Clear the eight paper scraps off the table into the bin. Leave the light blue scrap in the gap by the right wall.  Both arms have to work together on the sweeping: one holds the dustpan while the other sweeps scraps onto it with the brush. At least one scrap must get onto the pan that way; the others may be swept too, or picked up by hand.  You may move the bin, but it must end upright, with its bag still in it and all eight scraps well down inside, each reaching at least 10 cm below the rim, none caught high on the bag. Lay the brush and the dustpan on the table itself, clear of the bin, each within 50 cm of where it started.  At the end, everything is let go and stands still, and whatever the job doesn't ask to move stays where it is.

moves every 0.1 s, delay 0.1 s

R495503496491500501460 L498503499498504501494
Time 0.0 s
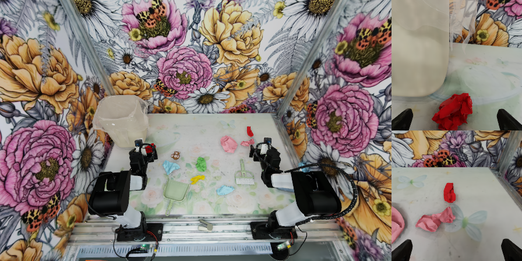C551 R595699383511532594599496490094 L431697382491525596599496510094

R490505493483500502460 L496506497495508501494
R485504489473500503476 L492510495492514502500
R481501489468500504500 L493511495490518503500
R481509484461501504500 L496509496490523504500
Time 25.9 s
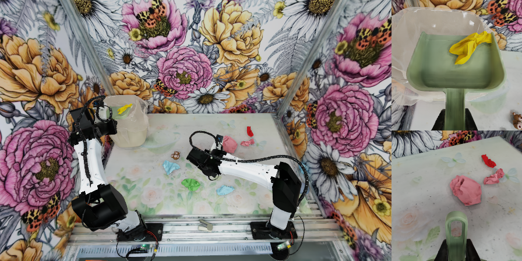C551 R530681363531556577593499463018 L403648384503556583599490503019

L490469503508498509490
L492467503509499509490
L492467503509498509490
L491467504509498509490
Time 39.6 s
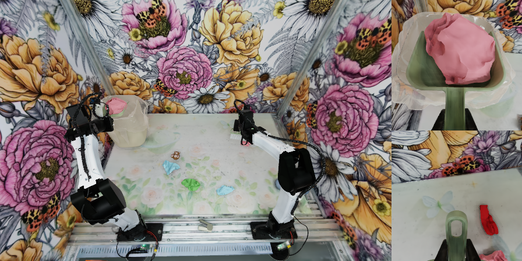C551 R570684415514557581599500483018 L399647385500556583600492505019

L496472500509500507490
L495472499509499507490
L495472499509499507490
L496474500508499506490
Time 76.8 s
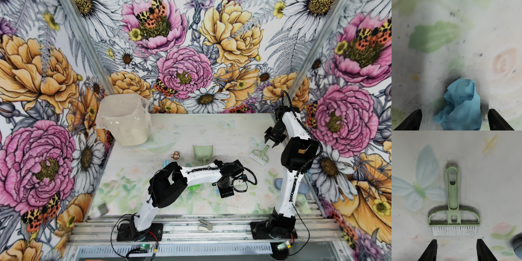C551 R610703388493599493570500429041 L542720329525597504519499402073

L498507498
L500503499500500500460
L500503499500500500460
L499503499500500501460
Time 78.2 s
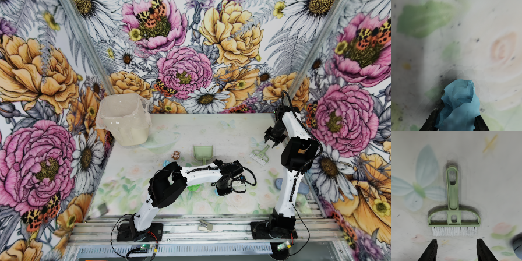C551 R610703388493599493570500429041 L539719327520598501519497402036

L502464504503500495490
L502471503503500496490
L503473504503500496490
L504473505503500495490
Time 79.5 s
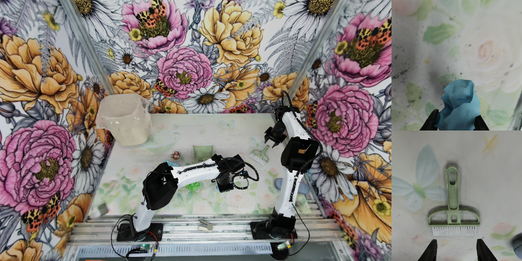C551 R610703388493599493570500429041 L540707328525597503518499402036

L500504500
L500504500
L500504500
L500504500
L487490506
L475475511
L457459521501497497490
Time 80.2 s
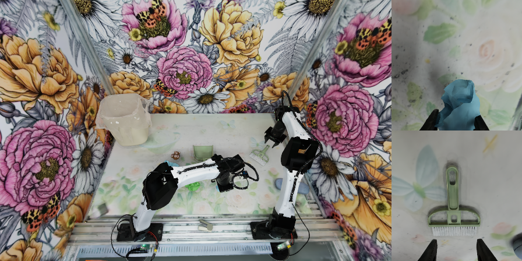C551 R610703388493599493570500429041 L539707328524597503518499402036

L445443529504493492490
L438438534507490487490
L439442535509488485490
L441451535509488484490
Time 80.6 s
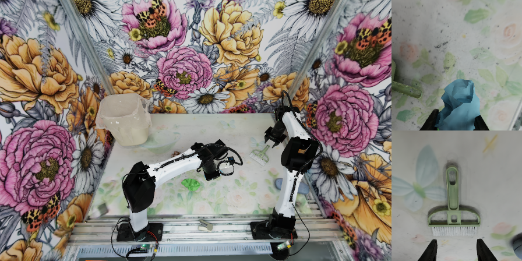C551 R610703388493599493570500429041 L522692339530595512528503404036

L445455537509488483490
L448454539511488482490
L450451540512488480490
L451449539513488480490
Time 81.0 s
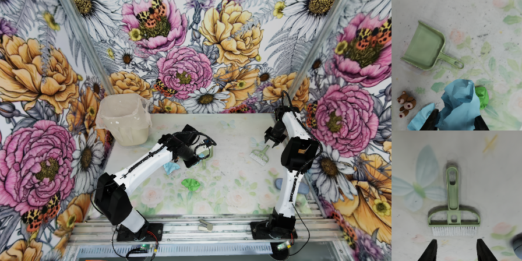C551 R610703388493599493570500429041 L500678352539588527546506412036

L452448539513489480490
L453448540514489480490
L453445541515490479490
L454438543518490479490
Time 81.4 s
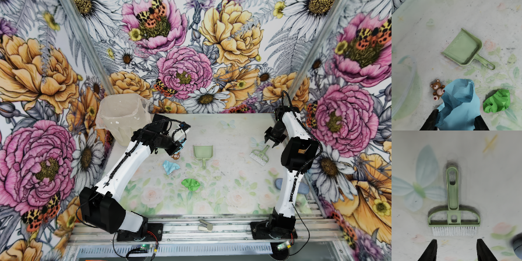C551 R610703388493599493570500429041 L480667365545578543564505423036

L454431544520490479490
L454432544520490480490
L453436546519490481490
L450446548517489482490
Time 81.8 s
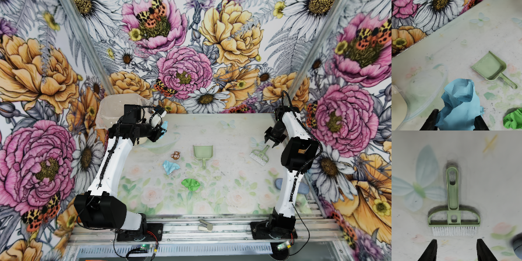C551 R610703388493599493570500429041 L460651379547563562578504437036

L447453549516487483490
L443458550515486486490
L441459551515485489490
L438463552515484492490
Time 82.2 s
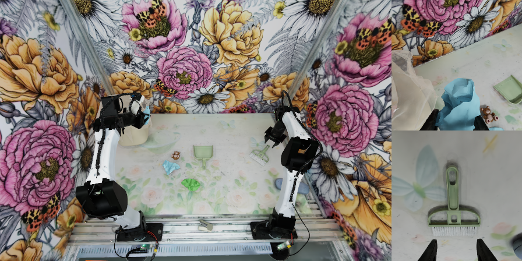C551 R610703388493599493570500429041 L440642393541550576588499453036

L435469551514483494490
L437480547512485496490
L439488544511487497490
L446499537510491499490
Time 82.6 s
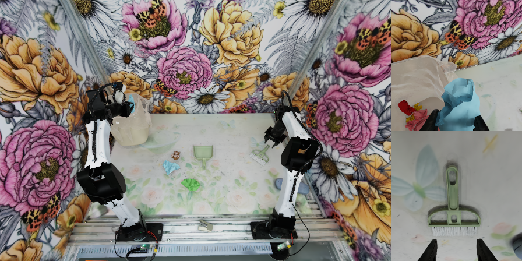C551 R610703388493599493570500429041 L419640408529543586595496469036

L451507532509494500490
L458511528509498500490
L462511526509500501490
L477498519510502501490
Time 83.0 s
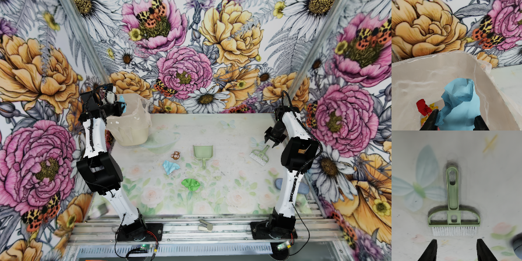C551 R610703388493599493570500429041 L403650417522543588597494478036

L489486512510503502490
L499475507511504503532
L502472506511504503531
L501476505510503503527
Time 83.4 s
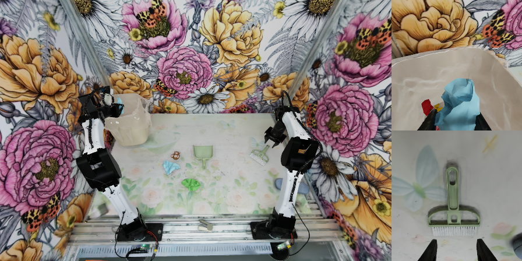C551 R610703388493599493570500429041 L398654420522542588597493479052

L501478504509503503500
L500480503507502502500
L500485502505501502500
L511481491503500501500
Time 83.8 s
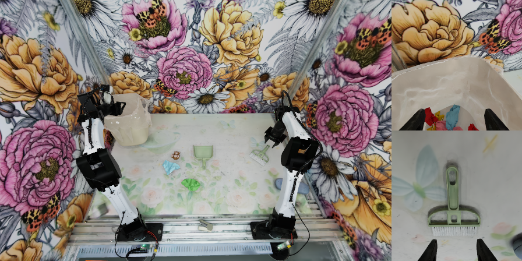C551 R610703388493599493570500429041 L399649421524536590597496476066

L523478481
L543471464497503501520
L558463451494506503520
L570477441486514506511
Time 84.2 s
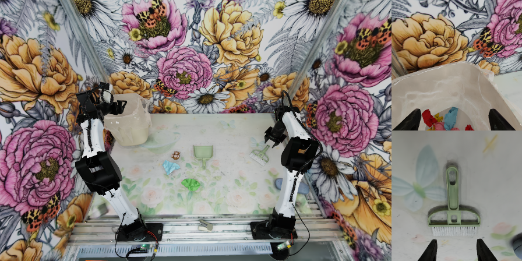C551 R610703388493599493570500429041 L404641416525534591597499474080

L573500435478520509500
L570525433471525511500
L570539429467529513500
L571549425467531515500
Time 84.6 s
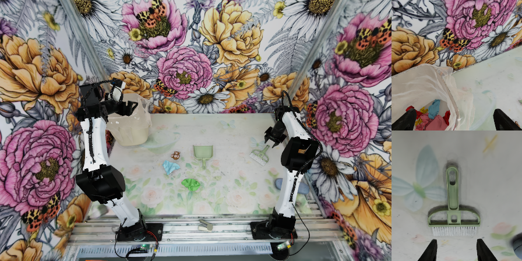C551 R610703388493599493570500429041 L425633401537546581589506455086

L570553422469532516500
L565562422472532518500
L559564422476531520500
L553568425479531521500
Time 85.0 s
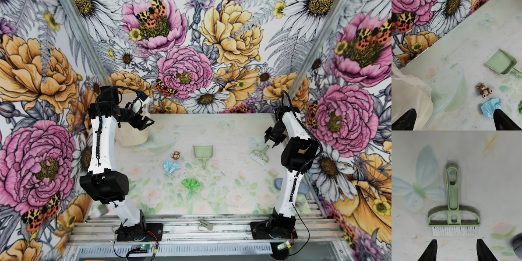C551 R610703388493599493570500429041 L447644384551568553568506427086

L548568431483530522500
L543569435486529523500
L541569438488529523500
L538566442490529523500
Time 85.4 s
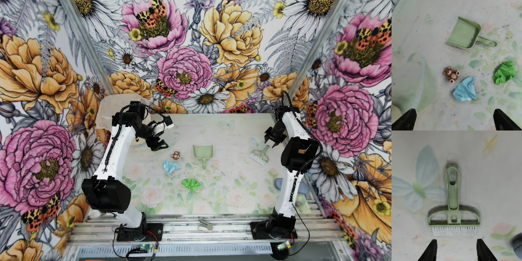C551 R610703388493599493570500429041 L466664365549583525539504408086

L537565446492528523500
L535566447492527522500
L533567448493525522500
L525567455494519518500
